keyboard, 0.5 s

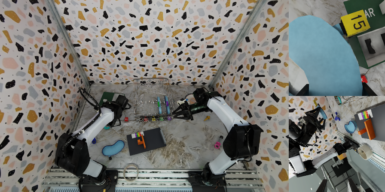R 185 623 385, -92 38 -13, 40 86 -31, 27. L -207 717 412, -39 85 34, 41 -17 90, 63. Camera 870, 1 77 64, 100 -2 0

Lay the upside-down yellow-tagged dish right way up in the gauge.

R> x1 L> d101 r109 s21 i25 e10 l18 x19
